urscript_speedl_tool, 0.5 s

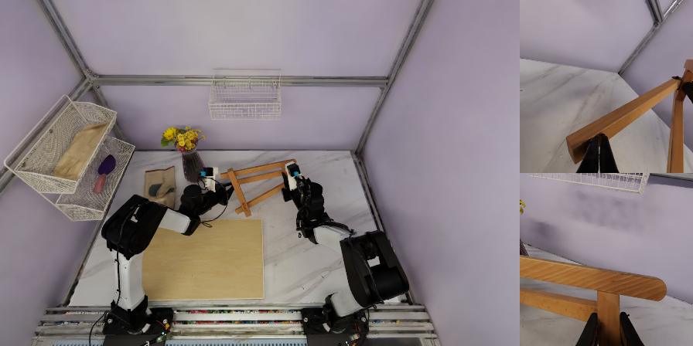R 107 694 555, -32 11 94, 92 -18 34, 19. L -95 771 563, 73 10 68, 61 -54 -58, 0. Camera 902, 1 78 63, 100 -1 0

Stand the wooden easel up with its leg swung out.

speedl(in_tool([-0.002, 0.003, -0.001, -0.01, -0.01, 0.00]), a=5) # right
rq_move(242) # right
speedl(in_tool([0.001, -0.056, 0.104, 0.00, 0.00, 0.00]), a=5) # left
rq_move(255) # left
